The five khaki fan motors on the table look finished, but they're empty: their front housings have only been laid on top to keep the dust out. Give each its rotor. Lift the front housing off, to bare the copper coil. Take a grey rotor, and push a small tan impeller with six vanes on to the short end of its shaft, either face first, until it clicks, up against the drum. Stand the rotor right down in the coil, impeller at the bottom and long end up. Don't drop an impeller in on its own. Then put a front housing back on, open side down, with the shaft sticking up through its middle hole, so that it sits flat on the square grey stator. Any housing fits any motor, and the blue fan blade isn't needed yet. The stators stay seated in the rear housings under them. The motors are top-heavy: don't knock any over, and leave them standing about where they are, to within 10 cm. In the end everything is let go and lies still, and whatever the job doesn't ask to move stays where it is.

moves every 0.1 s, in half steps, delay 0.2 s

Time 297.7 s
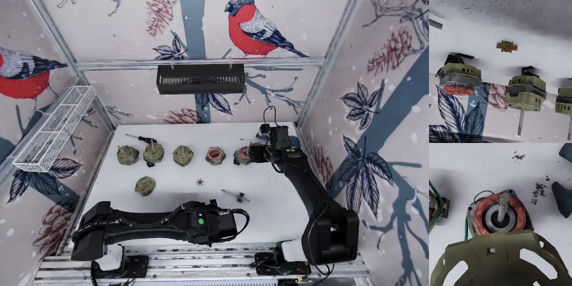C551 R545672377481574564598510517080 L486681325493564576403515479063

R498500519 L498504506497494498484
R496500538 L496506515495486493484
R492502562 L493514528489474489491
R488514577 L493520535484466482500
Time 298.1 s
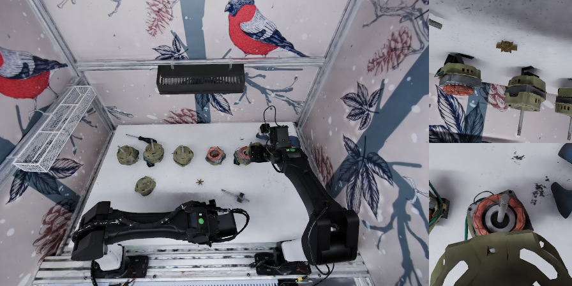C551 R545671378481573565598510517080 L485681326493564576403515478053

R482528580497498500490 L497526539481460480500
R479536578 L497532536477458477500
R478542564 L500534533477456477500
R479546552 L498534532477456474500
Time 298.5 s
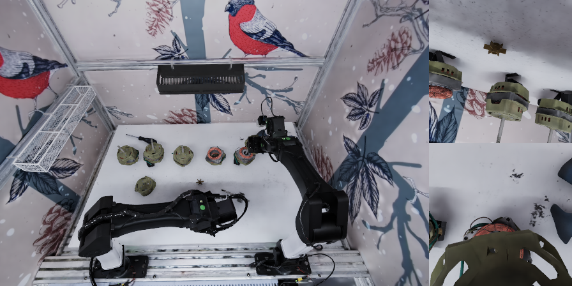C551 R544671389481574564598511517080 L483683333486570570410520461048

R483542535 L496534530477454474500
R487536526 L496534530477454474500
R489530517 L498534532475454473500
R490536510 L501536531474454475500
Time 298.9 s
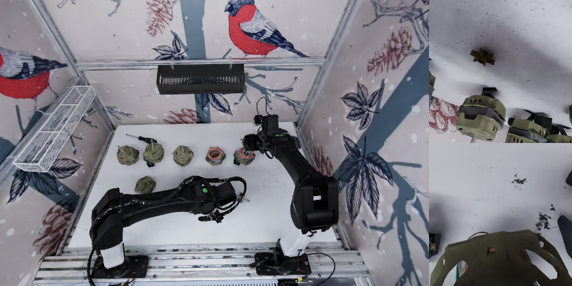C551 R542676395480574564598511517080 L481687340480578559424526440048

R491538505 L501536531474454475500
R490538503 L502536530474456475500
R493536502 L500536528474456475500
R493534502 L500534528474456475500
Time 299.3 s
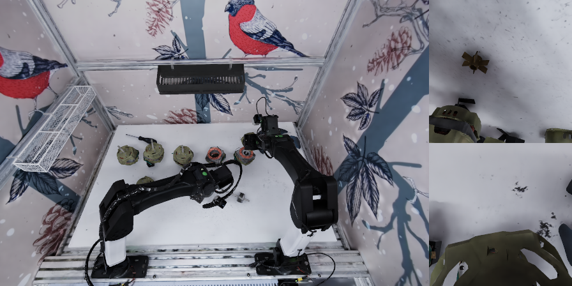C551 R542676397480573566598511518080 L480691347478587545444527422048

R493536499 L502534530475454473500
R493536499 L503534528474454475500
R494530501 L505536529474454475500
R496516502 L506536528473454473500
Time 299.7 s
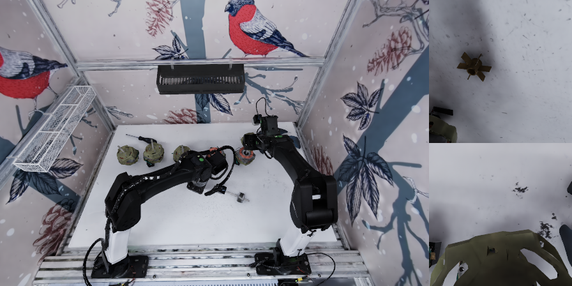C551 R542678397480573566598511518080 L477695354481593531466524409048

L506536528473454473500
R499496502 L507534523474458475500
L510526513479468481500
L511524509481472482500
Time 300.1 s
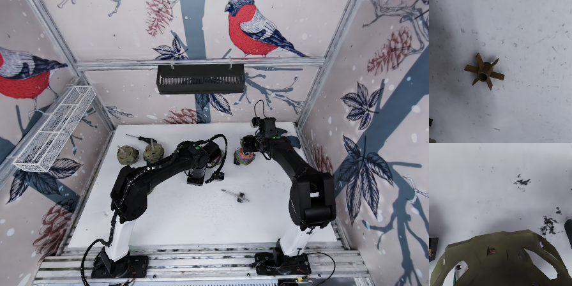C551 R541681397480574564598511518080 L476699361487597518491517402048

L513520506482476484500
L512520507484478485500
L508520509486480486500
L509518507486482489500
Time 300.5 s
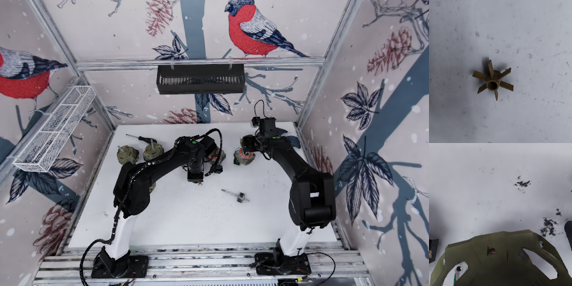C551 R541681397480574564598511518080 L476702364493599510506511401048

L509518507487484490500
L511518509487482490500
L509518505487484490500
L510516503491488493500
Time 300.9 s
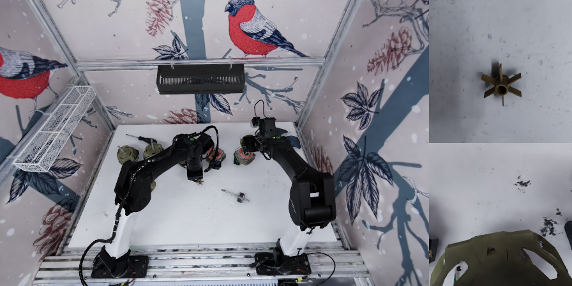C551 R541681397480574564598511518080 L475703366497600506514506401048

L511514499491494495500
L512512497492496497500
L512510497492498497500
L510512497494498498500
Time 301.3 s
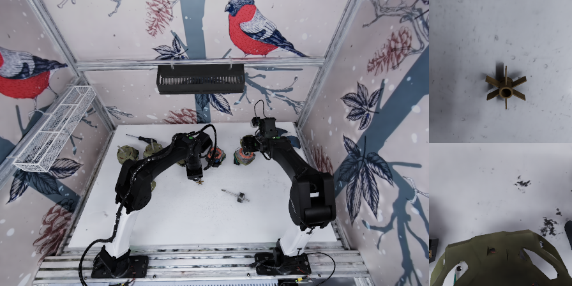C551 R541681397480574564598511518080 L475704367499600504519504402048

L510510497494498498500
L507510498
L505506497
hold
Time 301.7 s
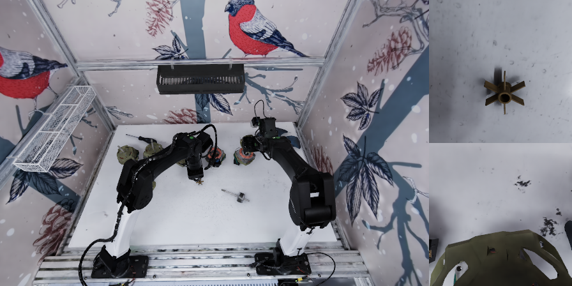C551 R541681397480574564598511518080 L476704367500600502519502402048

hold
hold
hold
R500504497
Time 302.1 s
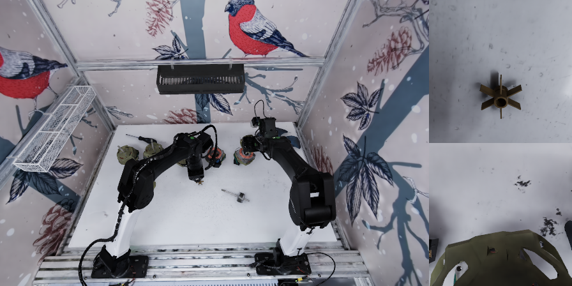C551 R541681397480574564598511518080 L476705367500600501520501402048

R498508499
R498512499
R498510503
R496512505
R496514505
R496516505
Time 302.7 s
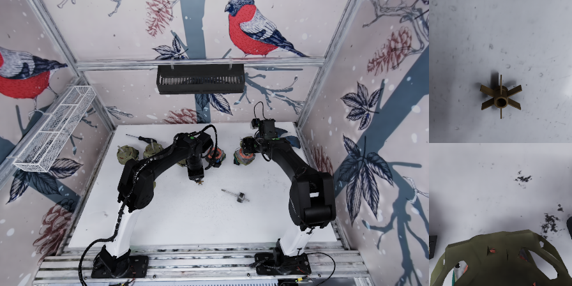C551 R541683396480574564598511518080 L476705367500600501520501402048

R497514508
R497518508
R494520508
R494520508
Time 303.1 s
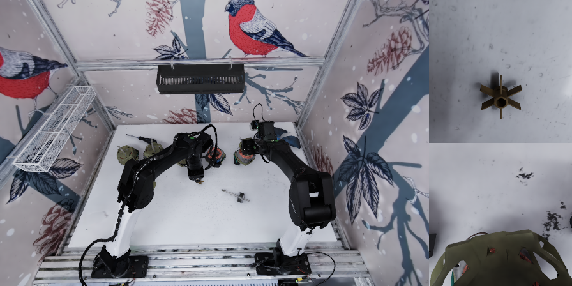C551 R540685396480574564598511518080 L476705367500600501520501402048

R494522508
R495526509
R495528509
R494530508
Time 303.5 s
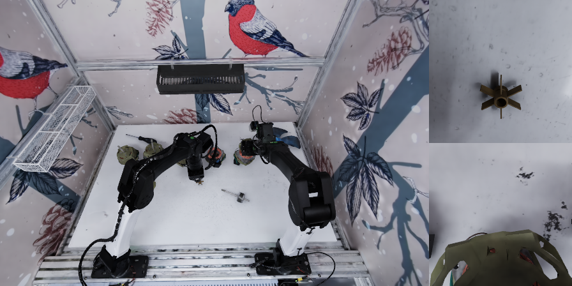C551 R540686396480574565598510518080 L476705367500600501520501402048

R494530508
R494530508
R494530508
R494532508
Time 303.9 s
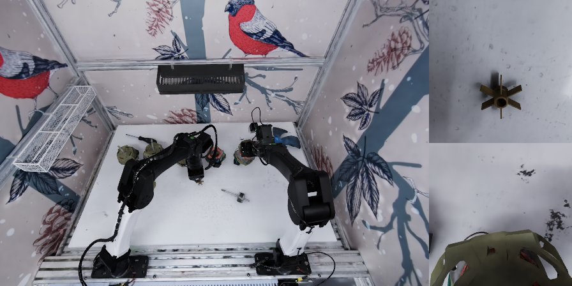C551 R539689396480574565598510518080 L476705367500600501520501402048

R494530508
R494530508
R494530508
R494530508
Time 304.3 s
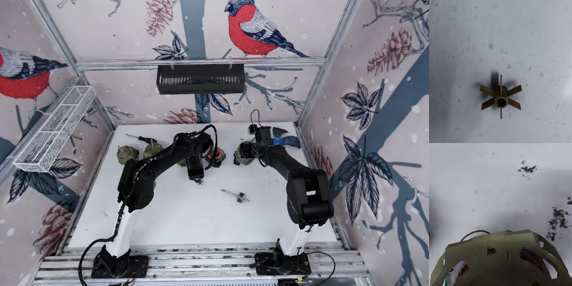C551 R539691396481574565598510518080 L476705367500600501520501402048

R495530506
R495532506
R495530506
R495530506
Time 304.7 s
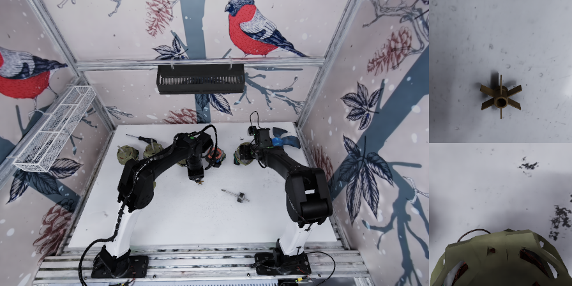C551 R539694396481574565598510518080 L476705367500600501520501402048

R495530506
R498524506
R498520506
R498516506
